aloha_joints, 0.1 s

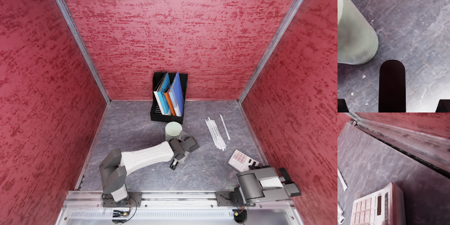R joints -85 66 14 -10 -54 -9, 146 -447 27, 83 -20 -52, -54 -55 -64, 46. L joints -64 98 77 -49 -19 -29, 190 4 115, 44 -15 -88, -50 -86 -11, 31. Camera -103 61 880, 63 -1 -77, 0 -100 1
[-1.112, 1.705, 1.342, -0.850, -0.337, -0.499, 0.42, -1.482, 1.159, 0.240, -0.178, -0.941, -0.155, 0.63]

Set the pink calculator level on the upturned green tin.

[-1.094, 1.936, 1.552, -0.620, -0.317, -0.413, 0.00, -1.475, 1.156, 0.232, -0.146, -0.956, -0.144, 0.63]
